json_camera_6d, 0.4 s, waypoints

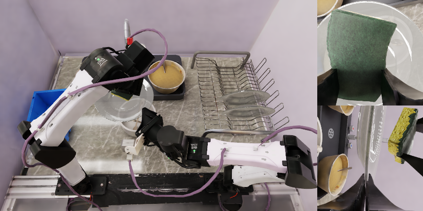R -55 23 662, -72 -49 49, -10 -63 -77, 4. L -115 -71 656, -10 -19 98, 96 23 15, 53. Camera 860, 2 -51 -86
{"right": {"position": [-0.055, 0.023, 0.662], "rotation": [-0.690, 0.602, -0.402, -0.097, -0.627, -0.773], "gripper": 0.004}, "left": {"position": [-0.115, -0.071, 0.656], "rotation": [0.258, -0.952, -0.162, 0.960, 0.235, 0.149], "gripper": 0.053}}

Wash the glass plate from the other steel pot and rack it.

{"right": {"position": [-0.053, 0.026, 0.666], "rotation": [-0.692, 0.608, -0.389, -0.120, -0.628, -0.769], "gripper": 0.000}, "left": {"position": [-0.194, -0.067, 0.642], "rotation": [0.265, -0.951, -0.158, 0.957, 0.239, 0.163], "gripper": 0.030}}
